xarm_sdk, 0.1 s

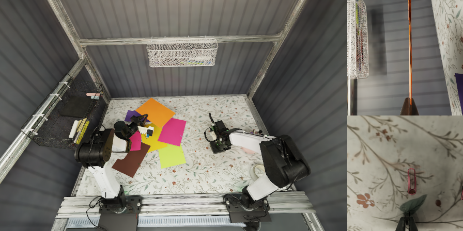R 280 -218 14, 18 2 -98, 23 -97 2, 6. L 451 209 147, 81 -59 -3, 4 9 -99, 0. Camera -79 23 821, 62 2 -79, -1 -100 -3
right.set_servo_cartesian([280.0, -218.5, 14.0, 178.6, -10.2, 13.4])
right.set_gripper_position(53)
left.set_servo_cartesian([451.4, 208.7, 147.1, -91.5, 5.6, -126.4])
left.set_gripper_position(3)

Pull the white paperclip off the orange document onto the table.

right.set_servo_cartesian([280.7, -214.4, 15.6, 180.0, -11.1, 14.3])
right.set_gripper_position(8)
left.set_servo_cartesian([476.6, 237.7, 99.5, -99.7, -0.5, -117.3])
left.set_gripper_position(0)
